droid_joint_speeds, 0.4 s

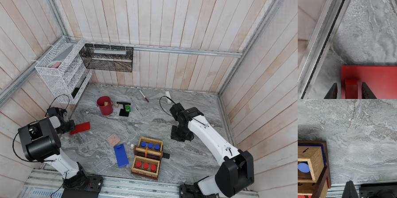R joints 28 86 74 -77 1 35, 225 -185 156, 1 1 -100, -13 -99 -1, 0. L joints 37 99 52 -20 5 11, 298 507 26, 35 16 -92, 42 -91 0, 34. Camera -106 -41 880, 64 4 -77, 9 -100 2

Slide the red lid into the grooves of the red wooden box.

[0.00, 0.00, 0.00, 0.00, 0.00, 0.00, 1.00, 0.01, -0.01, -0.01, 0.01, 0.01, 0.00, 0.63]
